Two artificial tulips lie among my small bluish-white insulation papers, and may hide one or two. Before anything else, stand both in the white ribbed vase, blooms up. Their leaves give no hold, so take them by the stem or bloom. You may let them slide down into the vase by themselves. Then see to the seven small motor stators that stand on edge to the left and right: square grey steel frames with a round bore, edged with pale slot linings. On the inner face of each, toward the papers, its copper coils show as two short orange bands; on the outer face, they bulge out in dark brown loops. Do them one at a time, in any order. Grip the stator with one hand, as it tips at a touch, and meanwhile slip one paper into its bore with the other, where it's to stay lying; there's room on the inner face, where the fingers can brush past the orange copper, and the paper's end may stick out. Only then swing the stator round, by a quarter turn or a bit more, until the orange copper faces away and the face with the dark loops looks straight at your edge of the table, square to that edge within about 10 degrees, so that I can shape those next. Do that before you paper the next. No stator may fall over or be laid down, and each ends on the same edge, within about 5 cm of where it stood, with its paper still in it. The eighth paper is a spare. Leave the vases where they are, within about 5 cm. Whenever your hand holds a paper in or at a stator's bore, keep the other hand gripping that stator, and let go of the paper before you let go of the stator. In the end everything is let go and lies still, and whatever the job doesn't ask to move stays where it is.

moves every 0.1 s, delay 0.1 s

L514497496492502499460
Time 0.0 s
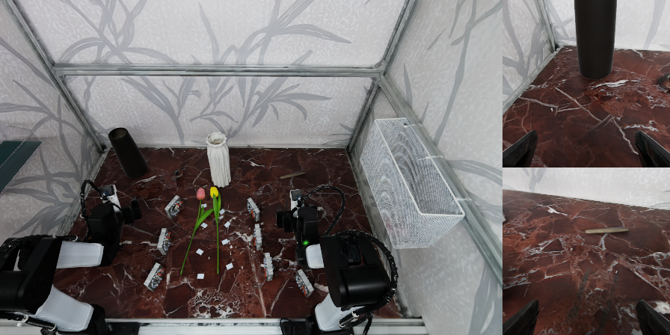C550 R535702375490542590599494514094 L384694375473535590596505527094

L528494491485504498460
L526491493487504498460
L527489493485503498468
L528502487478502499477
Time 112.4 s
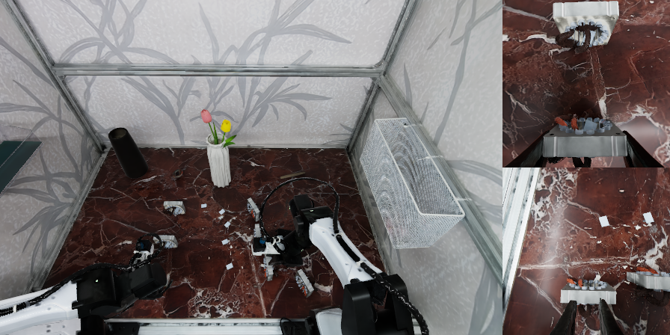C550 R513694321447584490485502599024 L426698312500586551600501499067

L497504506504499502490
L497508503
L496512501
L494517499500500504490
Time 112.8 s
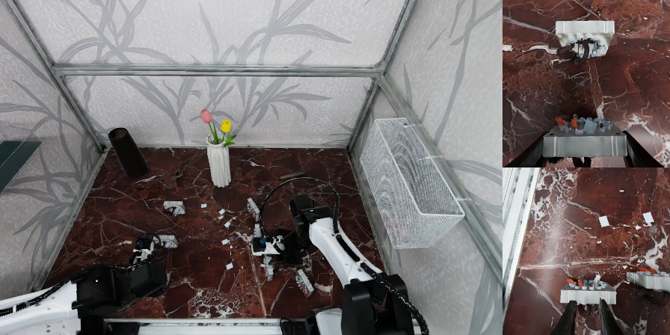C550 R513694321447584490485502599024 L427697314501584555600499500067

L492518498499500504490
L492518497499500504490
L493515497499500504490
L493514497499500504490
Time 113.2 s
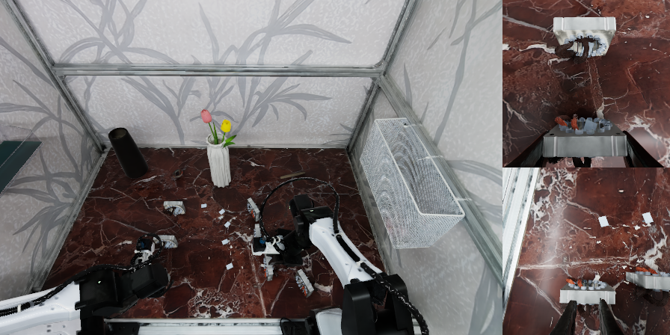C550 R513694321446584490485502599024 L427700314501584555600499500067

L493513497499500504490
L492512497499500504490
L492512497498500504490
L492512497498500504490
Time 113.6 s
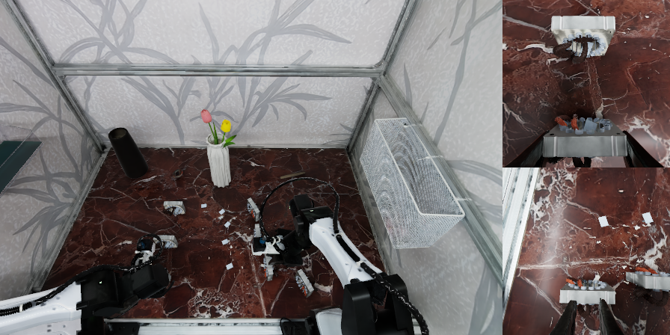C550 R513694321446584490485502599024 L427700314501583555600499500067

L491512497498500504490
L492510497498501504490
L495505498499501503490
L498502499
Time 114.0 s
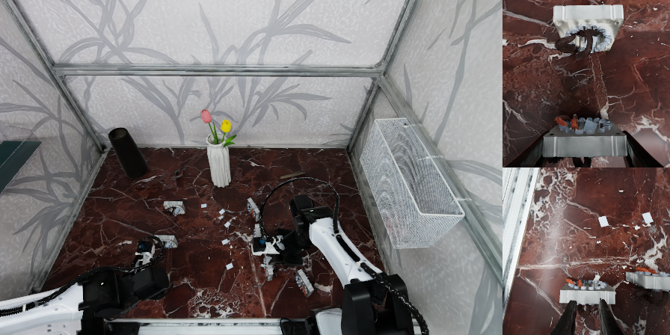C550 R513694321446584490485502599024 L426702314500584554600501500067

L498502499
L498502499
L498502499
L498502499
L498502499
L498502499
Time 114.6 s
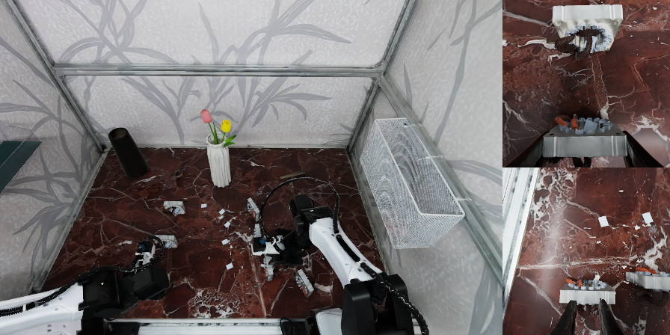C550 R513694321446584490485502599024 L426702314500584554600501499067

L498502499
L498502499
L498502499
R500511500500501500540 L499501499500500500521
R501522501500501500540 L500500500500500500521
R501532499499501500540 L500487499500500500519
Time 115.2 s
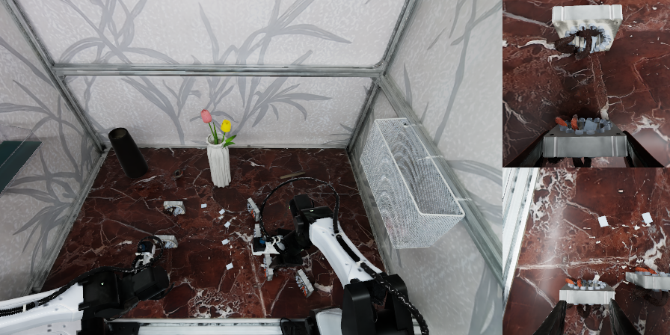C550 R513695322446584491485501599053 L426702314499584555600502499077

R501537498498501500524 L503473498
R500526500500501500515 L508461501499503498500
R500515502 L513453504499506496500
R500506502 L522464510500513497500
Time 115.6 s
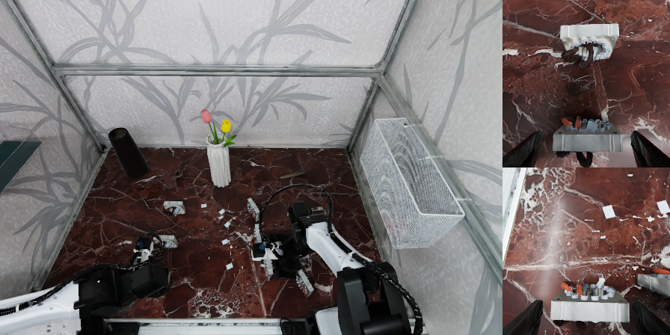C550 R513704322446584490485502599087 L427694316500582557600502498086

R501505499 L529476515501520498500
R501505496 L526488510499518498500
R502505495 L536490514500522495500
R501504496 L546488518501526492500
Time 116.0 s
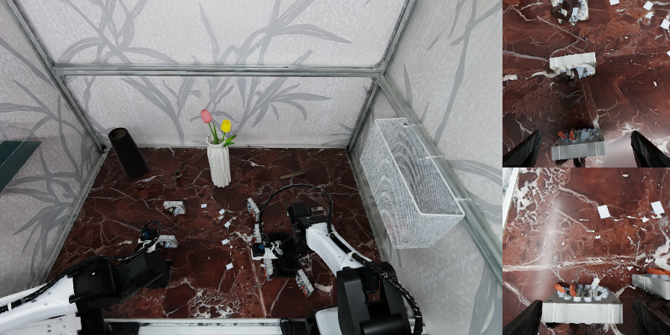C550 R513704322446584492485500599087 L430691320503581559599506486086

R501502498 L554486523503530489500
L559485525504532488500
L562484526505534488500
L564483527506535487500
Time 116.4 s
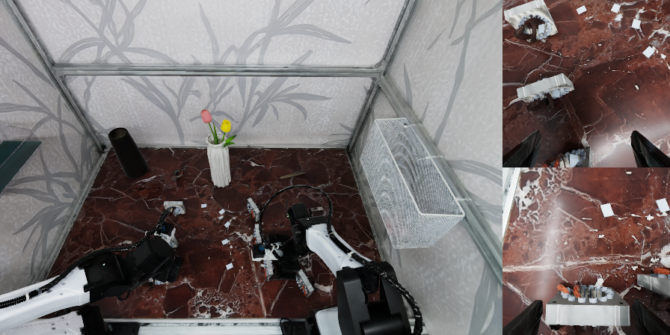C550 R513705321446584491486501599087 L440692327518581556593506463086

L566479527507536486500
L568474529508536485500
L569473529509537484500
L568475530509536484500
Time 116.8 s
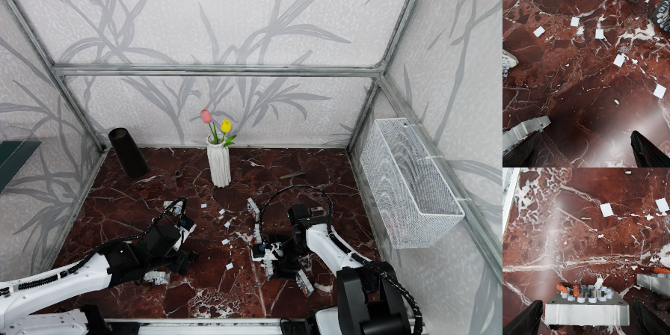C550 R513705321446584491486501599087 L452695334534580549579504439086

L563485526509534484500
L559493524509532484500
L553494520509528484500
L547493517508524484500
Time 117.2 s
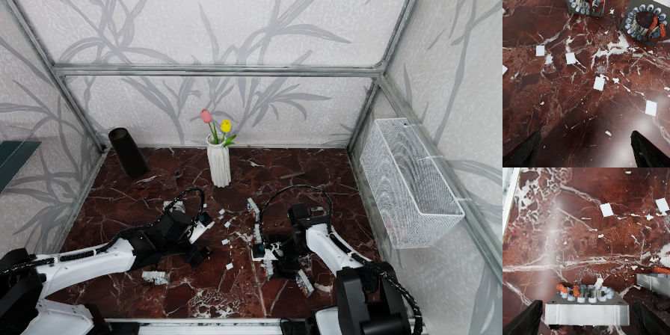C550 R513705321446584491486501599087 L461701340546578541564503423086

L543488515508519484500
L538485514508516485500
L535485513507513486500
L531484512506512486500
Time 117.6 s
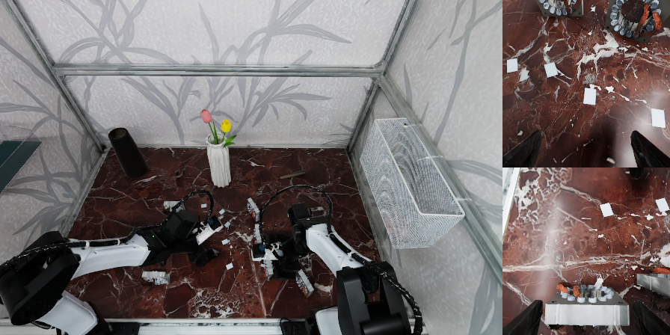C550 R513705321446584491486501599087 L467708342554576536552503414086

L529483511505510487500
L527482511505509487500
L526482510504509488500
L526482510504509488500
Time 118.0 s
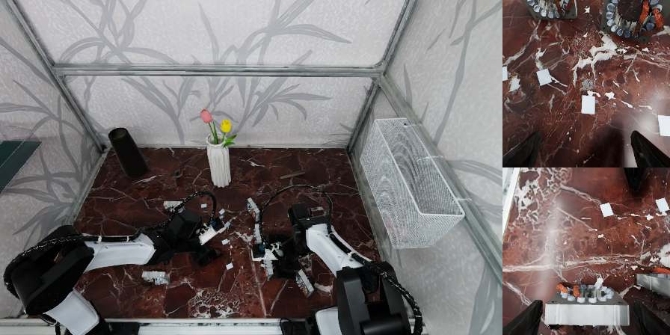C550 R513705321446584491486501599087 L469711344557574535548504413086

L525483509504509488500
L524482508504508488500
L523480507503507489500
L521478506503506489500
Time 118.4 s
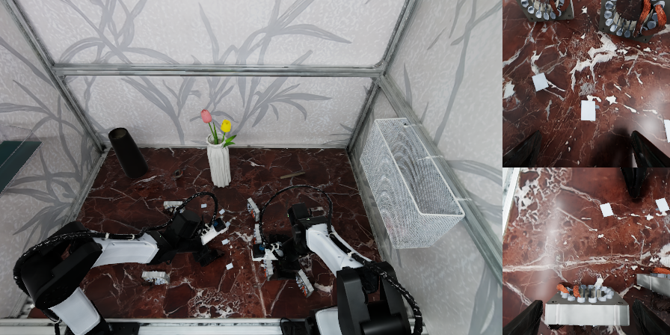C550 R513705321446584491486501599087 L470712344559574534546504412086

L521478506502506489500
L520478506502506489500
L520478505502506489500
L518481504502505491500
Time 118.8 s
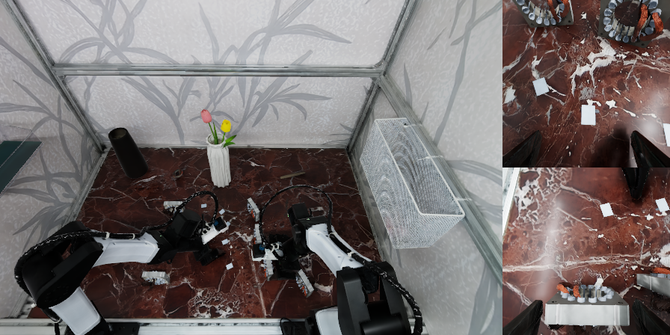C550 R513705321446584491486501599087 L472710346562571534545504411086

L513487501500504493500
L508494498499503496500
L503498497499502498500
L501501498
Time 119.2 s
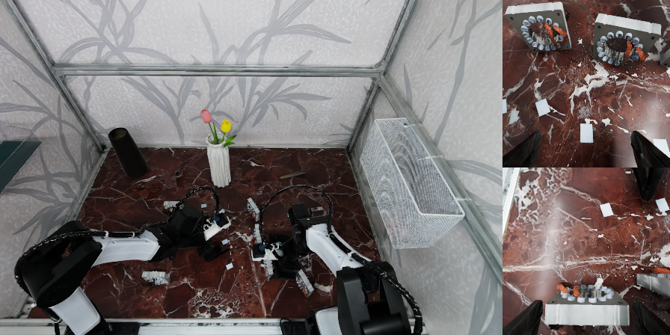C550 R513705321446584491486501599087 L476707346567567533542502409086

L499502499
L499502500
L499502500
L498501500
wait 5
L499501500500500501492
L499501500500500501492
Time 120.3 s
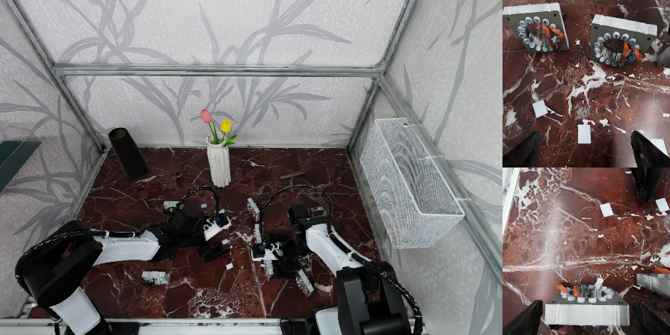C550 R513705321446584491486501599087 L476707346568566532542501409085

L499501500500500501484
L499501500500500501484
L499501499500500501484
L499501499499500501484
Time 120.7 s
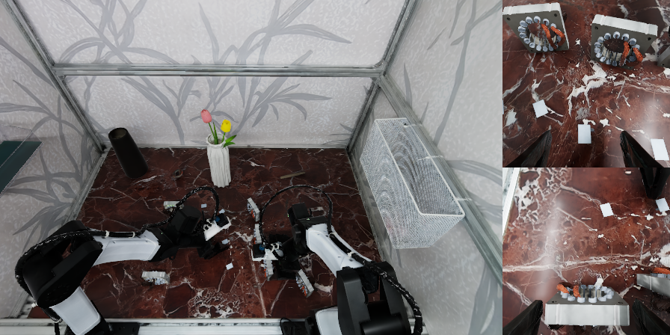C550 R513705321446584491486501599087 L476707346567566532542502409062

L499501499499500500484
L499501499499500500484
L500500499500500500484
L500500499500500500484
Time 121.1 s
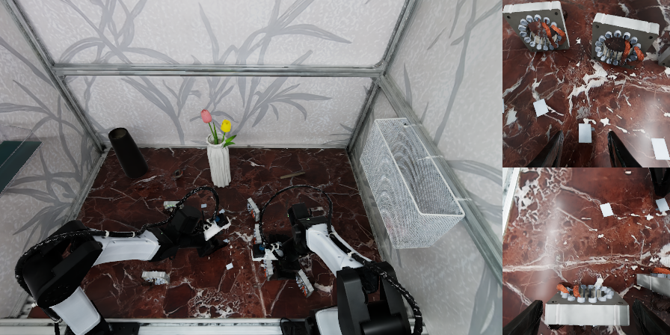C550 R513705321446584491486501599087 L476707346567567532542502409037

L500500499500500500488
L500500499500500500494
hold
hold
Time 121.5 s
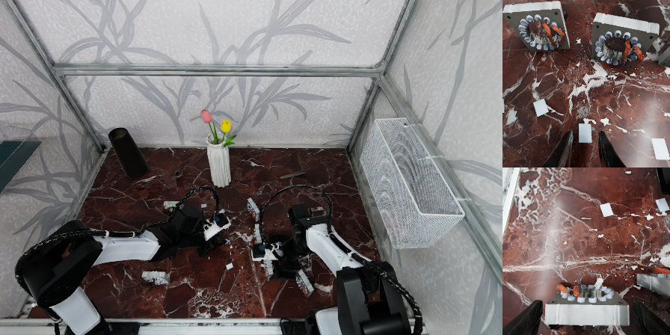C550 R513705321446584491486501599087 L476707346567567532542501409026

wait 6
L500506499
L499510499500498500500
L500514500
L500511501
L502510502
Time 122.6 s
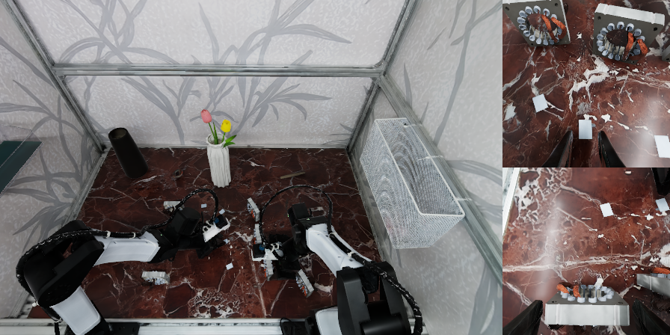C550 R513705321446584491486501599087 L475710346566568533543502410026

L502509502
L503511502
L502513501
L502513501
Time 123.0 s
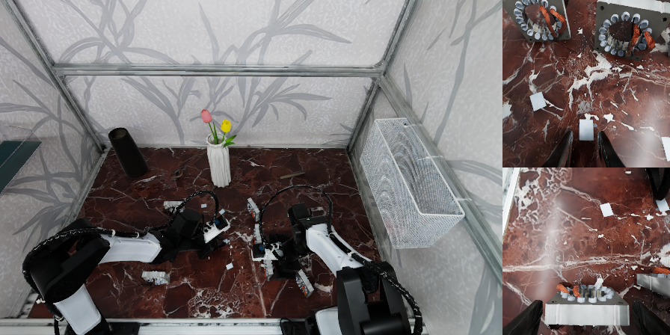C550 R513705321446584491486501599087 L475712346566568533544502410026

L503508501
L503505501
L503503501
L502503501
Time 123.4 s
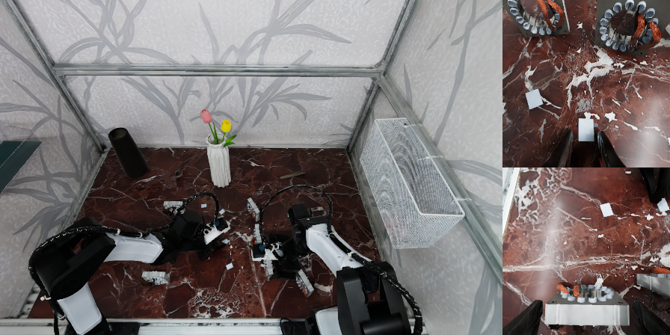C550 R513705321446584491486501599087 L475713346566567534544502410026

L502504500
L502504500
L501502499
L500502499
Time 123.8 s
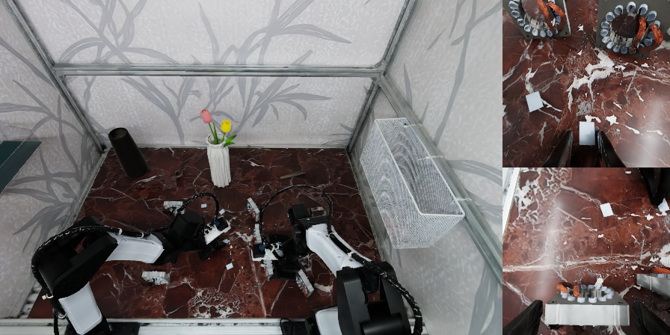C550 R513705321446584491486501599087 L475713347567566534544502410026

L499502499
L499502499
L499502499
L499502499
L499502499
L499502499
L499502499
L499502499
L500502499499500500495
L500501499499500500495
L500501499499500500495
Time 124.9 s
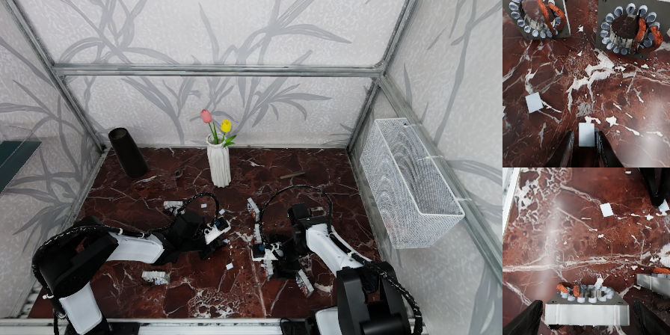C550 R513705321446584491486501599087 L476713347567566535544502410021

L500501499499500500495
L500501499499500500495
L500501499499500501495
L500501499499500501495
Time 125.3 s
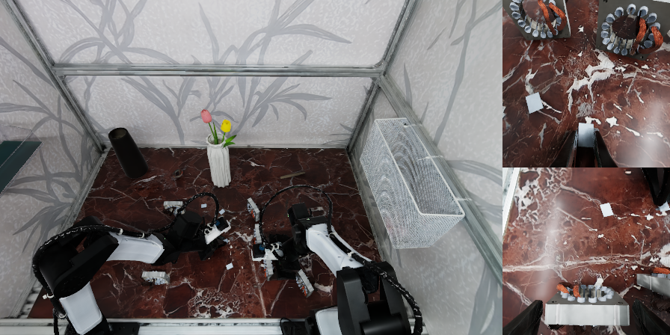C550 R513705321446584491486501599087 L476713347567566535544502410016

L500501499499500501495
L500501499499500501495
L500501499499500501495
R500500500500500500492 L500486499499500501495
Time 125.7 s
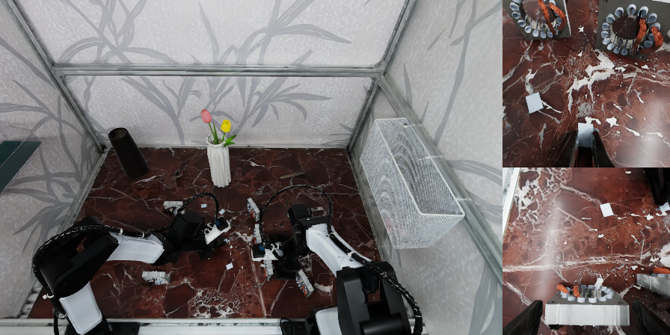C550 R513705321446584491486501599087 L476713347567566535544502410014

R500500500500500500492 L500471499500500500509
R500500500500500500484 L500467498
R500500500500500500484 L507462494508506497500
R500500500500500500484 L515458493516511494500
